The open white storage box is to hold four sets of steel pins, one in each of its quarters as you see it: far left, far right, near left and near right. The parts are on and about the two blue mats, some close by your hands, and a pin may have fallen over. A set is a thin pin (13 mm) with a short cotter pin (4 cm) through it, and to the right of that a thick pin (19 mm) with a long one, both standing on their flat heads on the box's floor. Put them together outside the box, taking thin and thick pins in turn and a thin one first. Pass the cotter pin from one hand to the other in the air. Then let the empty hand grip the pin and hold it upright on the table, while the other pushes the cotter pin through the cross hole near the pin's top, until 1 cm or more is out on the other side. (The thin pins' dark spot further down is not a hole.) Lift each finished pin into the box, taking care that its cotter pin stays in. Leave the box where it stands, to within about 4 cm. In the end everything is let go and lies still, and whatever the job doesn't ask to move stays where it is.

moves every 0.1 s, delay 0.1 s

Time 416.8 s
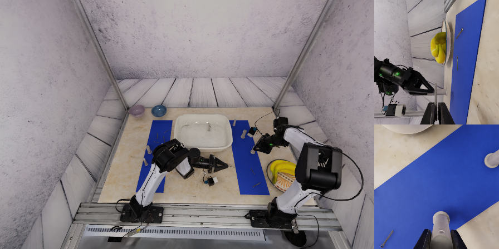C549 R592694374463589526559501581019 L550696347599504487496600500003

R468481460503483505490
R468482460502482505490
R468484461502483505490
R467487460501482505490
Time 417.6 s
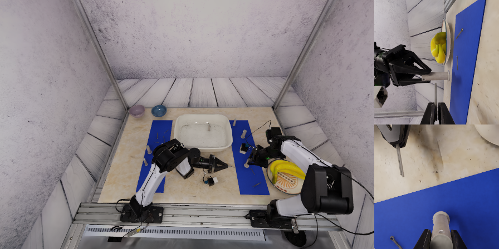C549 R577693351457589513529500596019 L550696347599504487496600500003

R478505475500483506490
R484499484501488505490
R487498493503493505490 L504500499
R490500498503497505490 L508501499
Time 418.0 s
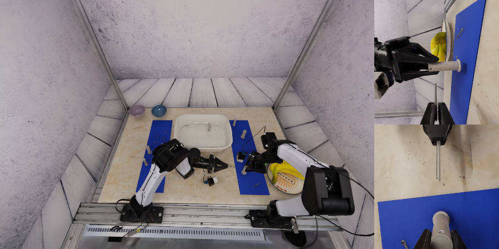C549 R574697344455589505515502599019 L550696347599504487496600500003

R491499498502498506490 L508501499
R491498499501498506490 L509503499
R491498500501498506490 L510504496
R492497499500499505490 L508504495
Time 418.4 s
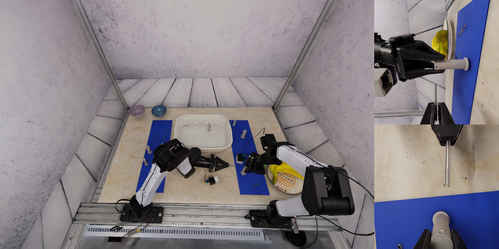C549 R573700344455589506513500599019 L551696349599503487498600502003

R492498497500499505490 L508504496
R492497498500499505490 L507504497
R492498498500499505490 L506504498
R492500498500499505490 L505504497
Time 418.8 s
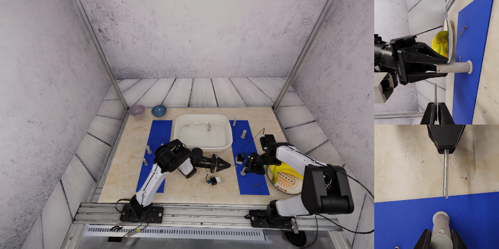C549 R573701344455589506513500599019 L553696348599503487498600502003

R492502497499499505490 L503504497
R492503497499499504490 L503504497
R491503497499499502490 L503504497
R491503497 L503504497
R491503497 L502503497
R491503497 L501501499
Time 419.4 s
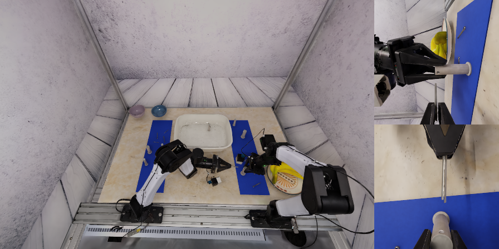C549 R573701344455589506513500599019 L554697348599503487497600501003

R491503497
R491503497
R491503497
R491503497
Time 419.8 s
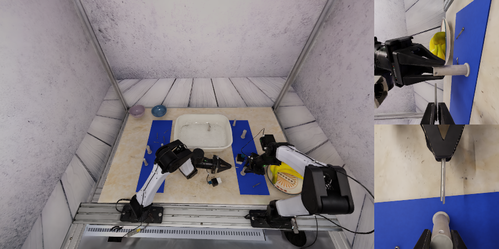C549 R573701344455589506513500599019 L554697347599504487496600500003

R491503497
R491503497
R491503497
R491503497
R491503497
R491503497
R491503497
R491503497 L502499499
R491503497 L505500499
R491503497 L508500499
R491503497 L510500499
R491503497 L509503498
R491503497 L508506499
R491503497 L508507499
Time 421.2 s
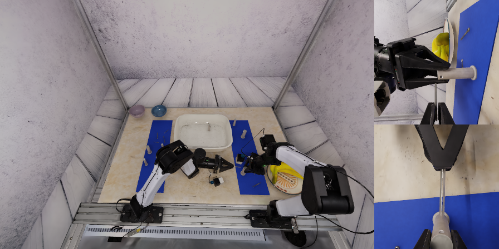C549 R573701344455589506513500599019 L557696347599503487497600501003

R491503497 L509507499
R491503497 L506507499
R491503497 L503506500
R491503497 L501507500
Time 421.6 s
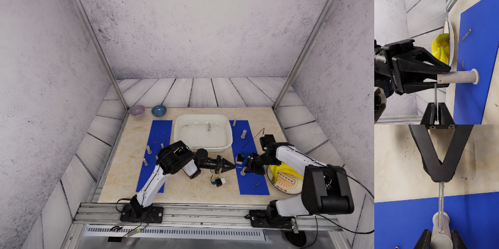C549 R573701344455589506513500599019 L559696346599503487497600501003

R491503497 L501506501
R491503497 L501506501
R491503497 L501506500
R491503497 L500505500
R491503497 L500502500
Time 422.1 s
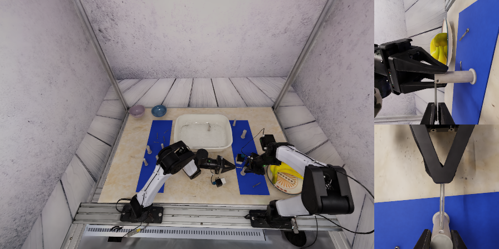C549 R573701344455589506513500599019 L559697347599503487497600501003

R491503497
R491503497
R491503497
R491503497
R491503497
R491503497497499500490
R490503498496499499490
R489503498496500497490
R489504498496500496490
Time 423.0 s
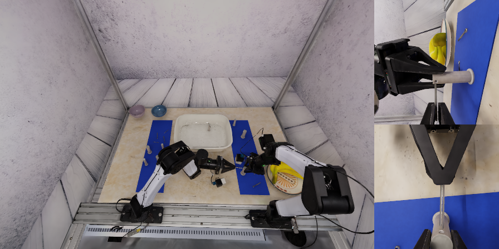C549 R573701344457590505513500599019 L559698347599504487496600500003

R488504498496500494490
R488505498496500493490
R489505498496500495490
R491505498496501499490
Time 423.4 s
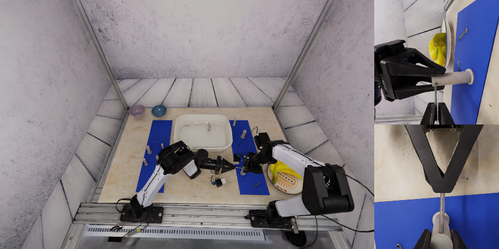C549 R572700344465594504512500599019 L559698347599504487496600500003

R492505498497501501490
R492505497497501502490
R492505497497500502490
R492505497497500502490
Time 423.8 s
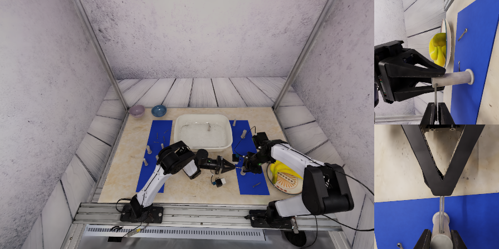C549 R571700345467594504513501599019 L559698347599504487496600500003

R492505497497500502490
R492505497497500502490
R492505497497500502490
R492505497497500502490
R492505497497500502490
R492505497497500502490
R492505497497500502490
R492505497497500502490 L502500499
R492505497497500502490 L505500499
R493505497498500506490 L507500499
R495505497499500509490 L509500499
R496505496500500513490 L511500498
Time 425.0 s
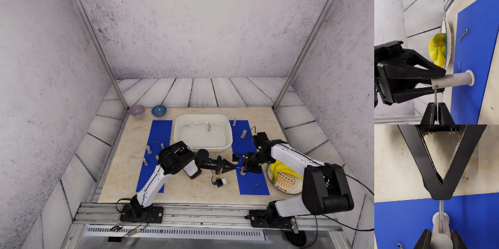C549 R572700345466594504513501599019 L560698346599504487496600500003

R497504496501499516490 L513500497
R496504496502498514490 L515500497
R494504496501497510490 L514500498
R493504496501496507490 L510500499
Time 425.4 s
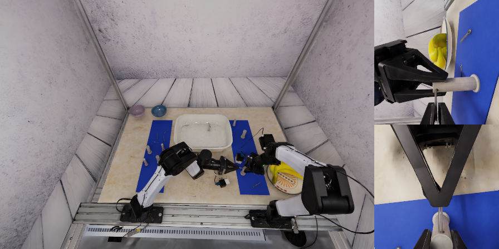C549 R573701344456589506516501599019 L564698346599505488495600500003

R493503496500496505490 L509500499
R492503496500497505490 L508500498
R492503497500497504490 L510500498
R492503497499498504490 L507500499
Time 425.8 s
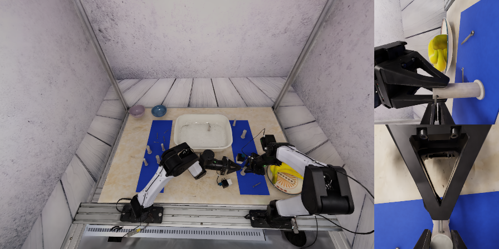C549 R573701344454589506515500599019 L567698345599505487495600500003

R492503497499498504490 L507500499
R492503497499498504490 L508500499
R492503496499498504490 L506500499
R492503497499498504490 L504500499
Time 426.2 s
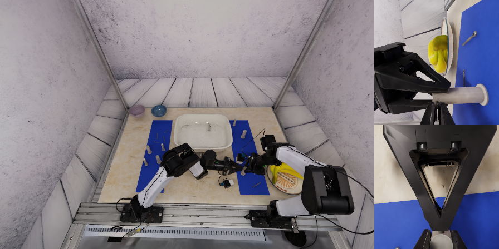C549 R573701344454589506515500599019 L569698345599505487495600500003

R492503497499498504490
R492503497499498504490
R492503497499498504490
R492503497499498504490
R492503497499498504490
R492503497499498504490
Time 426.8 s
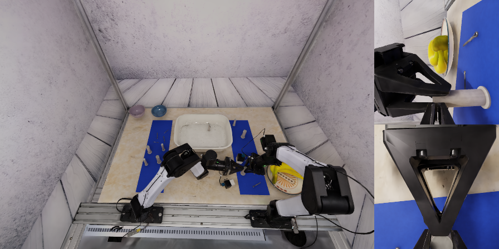C549 R573701344454589506515500599019 L570698345599505487495600500003

R492503497499498504490
R492503497499498504490
R492503497499498504490
R492503497499498504490
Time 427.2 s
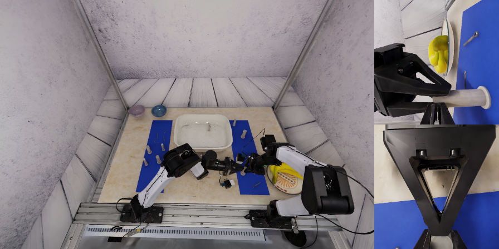C549 R573701344454589506515500599019 L570698345599504487496600500003

R492503497499498504490
R492503497499498504490
R492503497499498504490 L500500500500500500516
R492503497499498504490 L500500500500500500516
R492503497499498504490 L500500500500500500512
R492503497499498504490
R492503497499498504490
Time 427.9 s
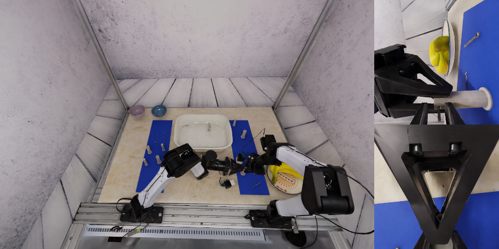C549 R573701344454589506515500599019 L570698345599504487496600501017

R492503497499498504490
R492503497499498504490 L498501501499500500507
R492503497499498504490 L497501502499500500507
R492503497499498504490 L494501502499500500508
R492503497499498504490 L492502502
R492503497499498504490 L489503501
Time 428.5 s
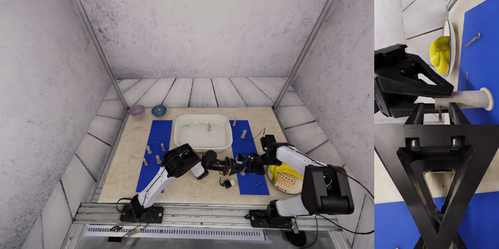C549 R573701344454589506515500599019 L570697345599503487497600500027

R492503497499498504490 L486504501
R492503497499498504490 L482504502
R492503497499498504490 L481501503
R492503497499498504490 L476499504
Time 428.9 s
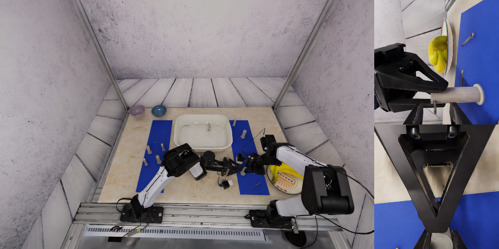C549 R573701344454589506515500599019 L567699345599504488496600499028

R492503497499498504490 L471496504
R495498498499498504490 L464486502501497499492
R497492499499498504490 L461474499502494498492
R499487500499498504490 L461467497503492498493
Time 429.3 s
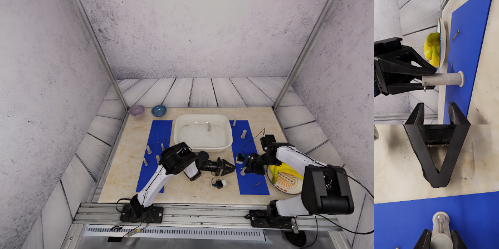C549 R573701344454588506514500599019 L558702345599506490494600497023

R501477509501501508490 L462461499504490497494
R501466517501505512490 L462461503504488496495
R500459522502507515490 L462465504504487497500
R495455524502508517490 L461467505504487498500
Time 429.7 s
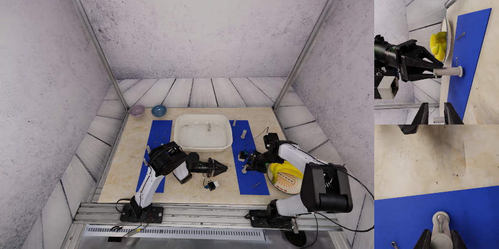C549 R576698348452587509517499599019 L546693343600506497494600497016

R492455523501509518490 L460467504503486498500
R491456521501510518490 L461469504503487498500
R489455525501512518490 L473479504503490499500
R488454528501514518490 L485489504502494500500
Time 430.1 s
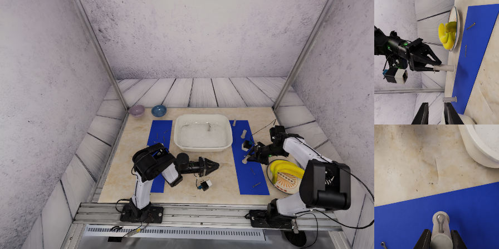C549 R577688357444581518526497597019 L535684342600504509496600498016

R488456528501513517490 L493498504501496501500
R487457533502515516490 L494500503500497501500
R486457537503516515490 L494500503500497501500
R486459537503515514490 L494500502
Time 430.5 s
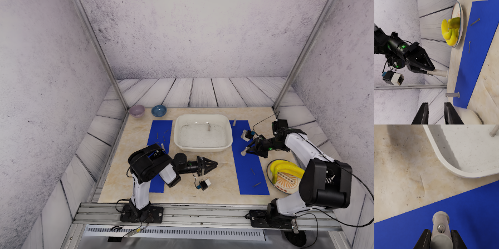C549 R576681365440576526539499592019 L534683343599504511496600499016

R483459541505516513490 L495498502
R481460544505517512490 L497497502
R482462541505516511490 L499497501
R483464546506518508490
